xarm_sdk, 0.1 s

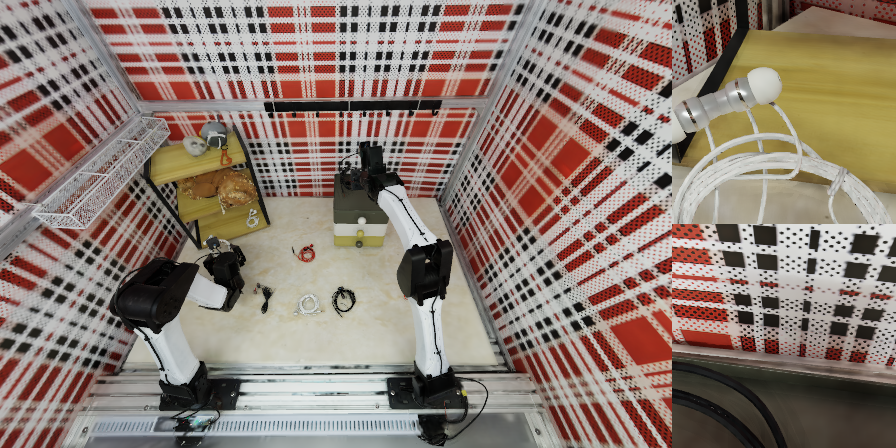R 616 -159 254, 82 10 -56, 12 -99 0, 5. L 419 353 74, 81 55 -23, 56 -83 -1, 68. Camera -51 -69 794, 64 0 -77, -1 -100 -1
right.set_servo_cartesian([615.9, -159.5, 254.0, 179.7, -56.1, 7.1])
right.set_gripper_position(53)
left.set_servo_cartesian([419.2, 353.2, 73.7, -176.3, -76.7, 30.3])
left.set_gripper_position(664)

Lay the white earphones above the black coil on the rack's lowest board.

right.set_servo_cartesian([616.0, -159.7, 254.8, 179.8, -56.6, 6.7])
right.set_gripper_position(0)
left.set_servo_cartesian([419.2, 353.7, 75.0, -177.1, -76.8, 31.3])
left.set_gripper_position(266)
